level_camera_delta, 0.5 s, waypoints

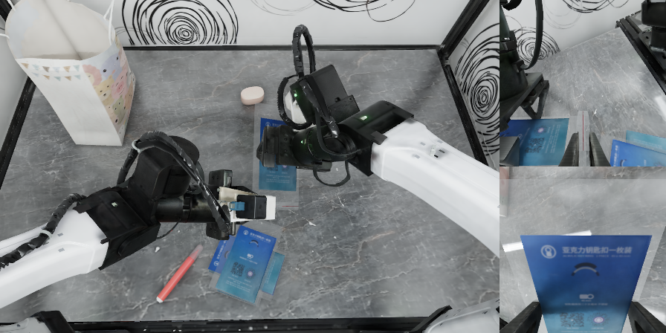R 67 569 327, -39 86 33, 92 38 12, 79. L 33 529 209, 90 41 14, -4 38 -92, 10. Camera 721, 1 88 47, 100 -1 0

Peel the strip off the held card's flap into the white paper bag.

R501501502501500500486 L499488495499503495490
